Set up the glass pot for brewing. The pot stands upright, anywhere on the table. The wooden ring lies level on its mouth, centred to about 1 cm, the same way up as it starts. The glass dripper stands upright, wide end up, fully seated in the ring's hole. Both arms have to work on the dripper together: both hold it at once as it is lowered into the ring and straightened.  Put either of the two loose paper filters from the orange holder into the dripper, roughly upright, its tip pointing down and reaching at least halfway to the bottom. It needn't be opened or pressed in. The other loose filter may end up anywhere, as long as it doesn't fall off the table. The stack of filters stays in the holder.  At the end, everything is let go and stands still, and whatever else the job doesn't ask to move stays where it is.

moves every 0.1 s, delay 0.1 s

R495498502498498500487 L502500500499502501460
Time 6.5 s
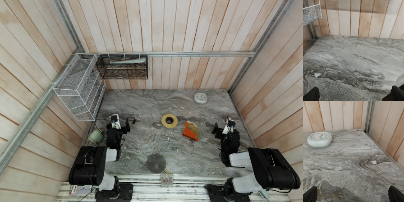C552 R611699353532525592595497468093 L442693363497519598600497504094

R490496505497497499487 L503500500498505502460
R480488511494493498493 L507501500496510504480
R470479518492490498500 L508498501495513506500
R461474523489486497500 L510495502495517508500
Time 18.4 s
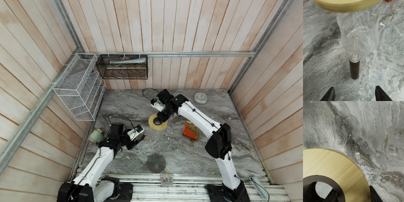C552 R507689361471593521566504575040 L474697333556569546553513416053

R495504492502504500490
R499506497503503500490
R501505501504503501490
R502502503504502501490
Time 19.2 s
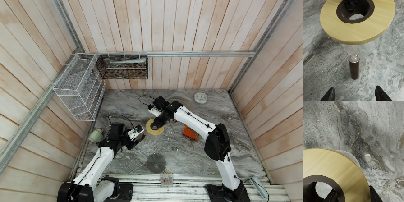C552 R504698358471594520567505574040 L474697333556569546553513416053

R506500500503501500490
R506503499
R506504499
R506504499
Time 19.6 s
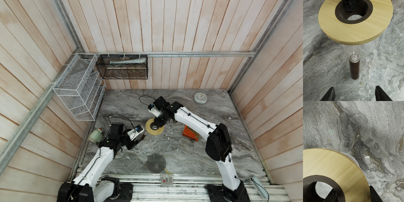C552 R503698358470593522567504574040 L474697333556569546553513416053

R506503499
R507504498
R507504498
R507504498501501497490
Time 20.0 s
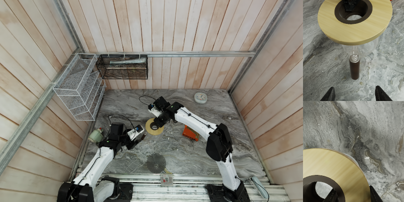C552 R503698358469592523567504574040 L474697333556569546553513416053

R506504498500501497490
R506504498499501497490
R506504498499501497490
R505504498499500497490
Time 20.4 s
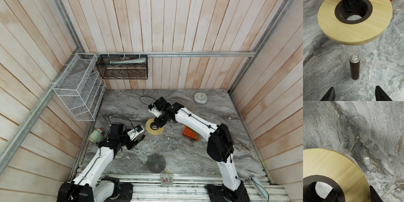C552 R503698358469592524568504574040 L474697333556569546553513416053

R505504498499500497490
R505504498499500497490
R505504498499500497490
R504503498
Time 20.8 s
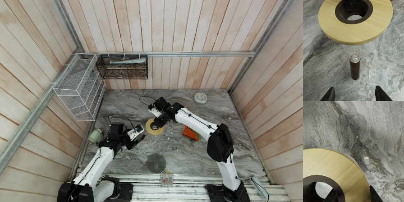C552 R504698358469592524568503573040 L474697333556568546553513416053

R504503498
R503503498
R503503498
R502503499
R502503499
R502502499
R502502500
R501502499
R501502499
R501502499
R501502499
R501502499
R501502499
R501502500
R501499500
R501495499
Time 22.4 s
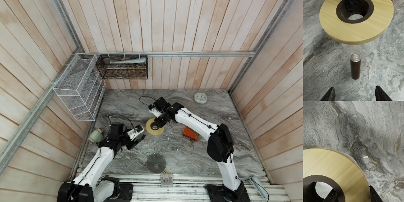C552 R504698358470592525568502573040 L474697333556569546553513416053

R503495498
R502496497
R500497497
R499498498
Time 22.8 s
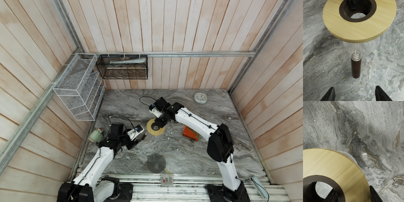C552 R505698358472593524568502573040 L474697333556569546553513416053

R499500498
R498501499
R499501498
R499501498
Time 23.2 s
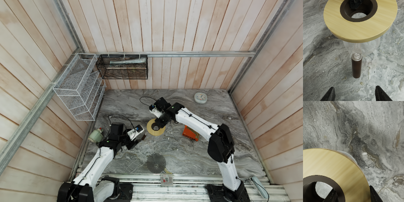C552 R506698357472593524569502573040 L474697333556569546553513416053

R499501498
R499501498
R499501498
R499501498
R499501498
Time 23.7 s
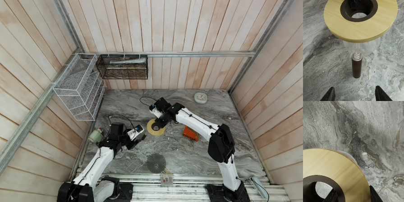C552 R506698357472593524569501573040 L474697333556569546553513416053

R499501499
R499501499
hold
R499501499499500500520
R499501499499500500520
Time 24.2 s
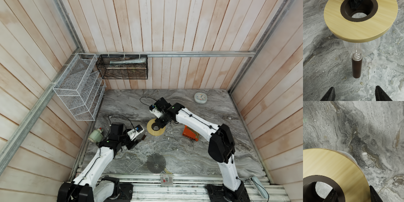C552 R506698357472593524568501573042 L474697333556569546553513416053

R499500500499500501514
R494496505502500503500
R492494507503500504500
R492494507503500504500
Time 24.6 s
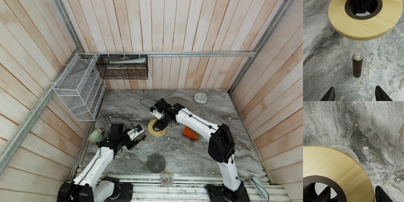C552 R507700355475594521568502573059 L474697333556569546553513416053

R492486507503501504500
R492477507503501504500
R493461506502501504500
R495449504502501503500
R500453494499501503493
R506465484497502503493
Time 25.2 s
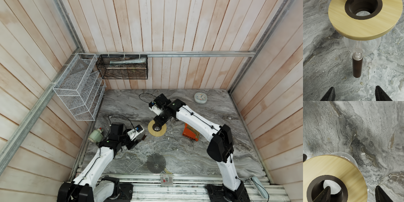C552 R505689358471592525568501573057 L474697333556569546553513416053

R513483466493503504486
R516484454492504507486
R517479441493506513489
R511472439496507520500
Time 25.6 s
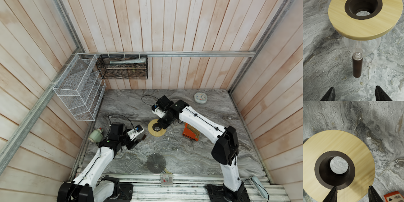C552 R511691348474595515570507571040 L474697333556569546553513416053

R508476437496508523500
R505482440495509524500
R503489442494510524500
R503492443494510523500
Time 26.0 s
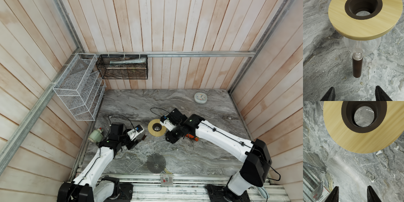C552 R518690325463592510573522565037 L474697333556569546553513416053

R499493451494509522500
R494493461495509521500
R484500477495508520500
R477508487495508519500
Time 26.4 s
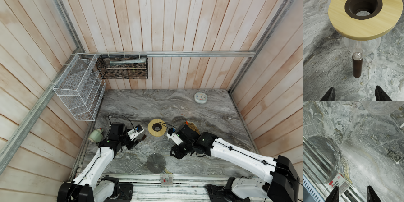C552 R522694307451587506574537557037 L474697333556569546553513416053

R474507497497507517500
R473503502498505516500
R476494505500503513500
R481491505501502510500
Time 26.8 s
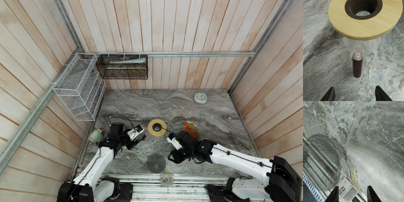C552 R519700304444583505573547550037 L474697333556569546553513416053

R486489503502501508500
R489490501502500507500
R491491500501500506500
R492492500501500505500
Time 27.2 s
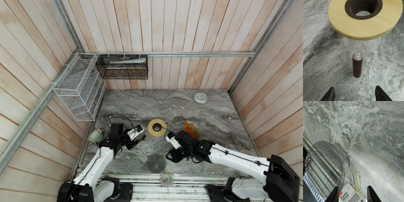C552 R516700305441580507572549549037 L474697333556569546553513416053

R494492500501500504500
R496493500501500503500
R498495500
R499496500
